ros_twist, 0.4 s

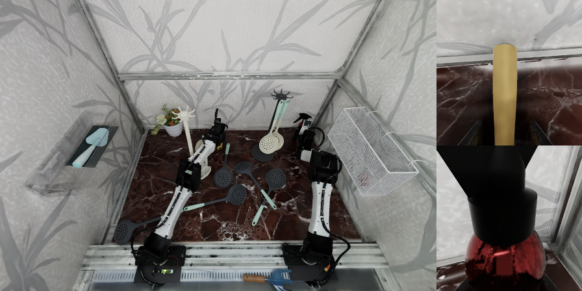R 688 -465 50, 96 -26 -14, -26 -96 0, 50. L 671 66 16, 78 -5 -63, -7 -100 -1, 44. Camera -122 60 869, 64 0 -77, 0 -100 -1

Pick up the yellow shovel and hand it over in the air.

right_twist: {linear: {x: 0.000, y: 0.000, z: 0.002}, angular: {x: 0.00, y: 0.00, z: 0.00}}
right_gripper: {position: 0.009}
left_twist: {linear: {x: 0.000, y: 0.003, z: 0.000}, angular: {x: 0.00, y: 0.00, z: 0.00}}
left_gripper: {position: 0.044}
